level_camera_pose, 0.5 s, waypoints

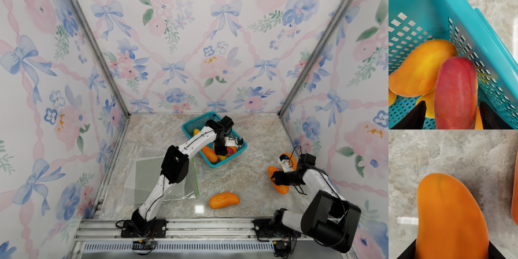R 449 834 333, -12 94 31, 99 12 3, 65. L 167 787 493, 34 93 11, -6 14 -99, 67. Camera 882, 0 78 63, 100 0 0
R612708333488594531599512503065 L542697373534593511494514401067

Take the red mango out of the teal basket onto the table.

R614712336490593536600509503061 L542702373532594510494513401056
